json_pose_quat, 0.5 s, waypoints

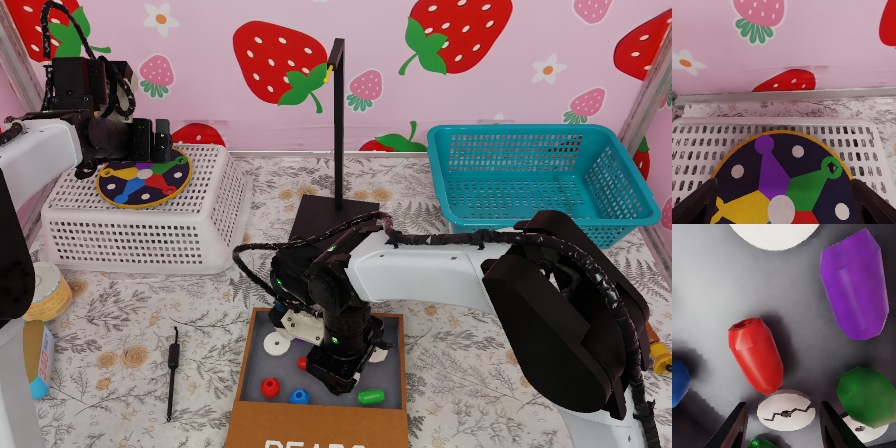R 247 -9 21, 0 0 -100, 87 -49 0, 54. L 583 331 171, 77 -3 -64, -5 -100 0, 94. Camera -119 0 714, 69 1 -73, 1 -100 0
{"right": {"position": [0.247, -0.009, 0.021], "rotation": [0.001, -0.863, -0.506, 0.001], "gripper": 0.054}, "left": {"position": [0.583, 0.331, 0.171], "rotation": [0.009, 0.905, -0.021, 0.425], "gripper": 0.094}}

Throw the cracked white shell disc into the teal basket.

{"right": {"position": [0.250, -0.011, 0.039], "rotation": [0.003, -0.866, -0.499, -0.002], "gripper": 0.033}, "left": {"position": [0.584, 0.331, 0.171], "rotation": [0.009, 0.904, -0.021, 0.426], "gripper": 0.095}}
